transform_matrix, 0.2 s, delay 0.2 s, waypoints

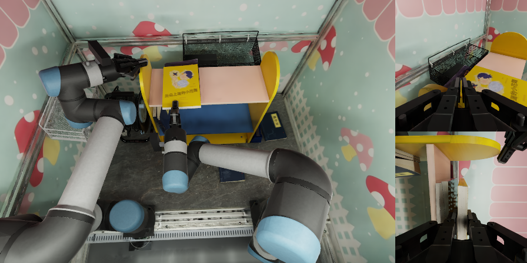R 340 100 454, 100 0 -1, 1 0 100, 12. L 466 211 553, 56 -77 -29, -81 -59 -1, 4. Camera -103 46 1075, 48 -3 -88, -4 -100 1
right matrix: -0.004 0.011 1.000 0.340 1.000 -0.003 0.004 0.100 0.003 1.000 -0.011 0.454; gripper: 0.012
left matrix: 0.160 -0.811 0.563 0.466 -0.244 -0.585 -0.773 0.211 0.956 -0.014 -0.292 0.553; gripper: 0.004

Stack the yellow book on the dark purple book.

right matrix: -0.005 -0.002 1.000 0.352 1.000 0.005 0.005 0.101 -0.005 1.000 0.002 0.442; gripper: 0.000
left matrix: 0.182 -0.807 0.562 0.468 -0.251 -0.591 -0.767 0.212 0.951 -0.002 -0.311 0.547
